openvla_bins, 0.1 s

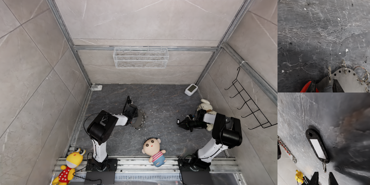R 337 267 923, -70 27 66, 49 86 17, 14. L -45 168 996, 15 -8 99, 97 -18 -16, 24. Camera 905, 1 -63 -78

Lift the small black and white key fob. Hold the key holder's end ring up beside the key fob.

128 128 129 128 128 128 38 128 128 128 128 128 128 65
